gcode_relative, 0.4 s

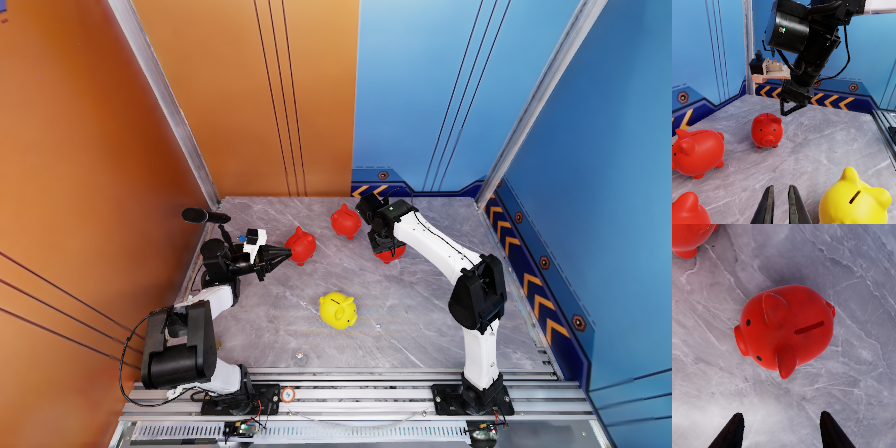R 401 -112 161, 40 -22 -89, 16 -94 30, 49. L 319 192 228, 30 -95 0, -95 -30 5, 10. Camera -120 51 868, 65 0 -76, 0 -100 0

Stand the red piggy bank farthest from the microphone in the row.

T1 G91 G1 X0.0 Y0.0 Z0.0 A0.0 B0.0 C0.0 S48.3
T2 G91 G1 X0.4 Y0.1 Z-0.3 A-0.2 B0.4 C-0.2 S10.2
